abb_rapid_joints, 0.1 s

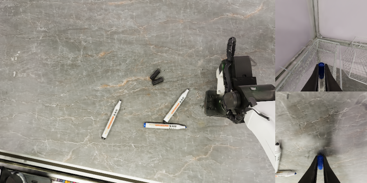R joints 15 111 70 -48 0 9, 332 -213 17, 1 0 -100, 11 -99 0, 13. L joints 18 122 140 -33 -1 0, 579 500 418, 91 32 -27, 33 -94 -1, 14. Camera 233 9 748, 13 2 -99, 20 -98 1
T_ROB_R: MoveAbsJ [15.3,111.1,70.1,-48.2,0.2,8.8], vmax, fine, tool0;
T_ROB_R: g_MoveTo 13.4;
T_ROB_L: MoveAbsJ [18.1,122.0,140.1,-33.2,-0.8,-0.1], vmax, fine, tool0;
T_ROB_L: g_MoveTo 13.5;

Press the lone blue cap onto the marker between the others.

T_ROB_R: MoveAbsJ [15.0,103.5,69.0,-47.1,-0.6,10.0], vmax, fine, tool0;
T_ROB_R: g_MoveTo 0.0;
T_ROB_L: MoveAbsJ [18.5,122.2,140.2,-35.3,-0.7,-0.8], vmax, fine, tool0;
T_ROB_L: g_MoveTo 0.0;
